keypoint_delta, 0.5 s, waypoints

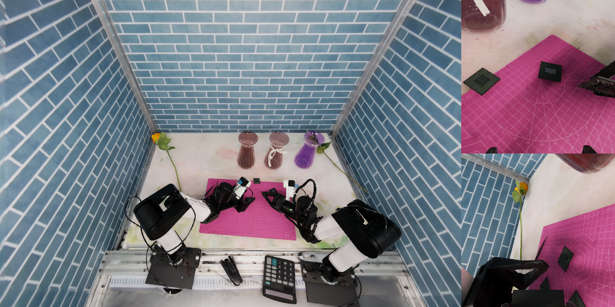R 158 779 400, -74 18 65, 40 89 21, 35. L 81 806 414, 77 43 47, 57 -15 -81, 55. Camera 887, 0 77 64, 100 0 0

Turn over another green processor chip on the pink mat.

R476469533502489491457431467 L482475484519413495527393513
